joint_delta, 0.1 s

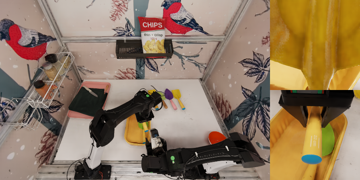R joints 93 79 48 -36 60 62, 134 -24 160, 85 23 -47, 27 -96 2, 45. L joints -49 115 105 -78 -2 -66, 257 12 126, 5 3 -100, 28 -96 -1, 21. Camera -130 61 874, 65 0 -76, 0 -100 -1

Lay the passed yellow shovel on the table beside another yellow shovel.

R500500500500500500501 L500496495506501501479
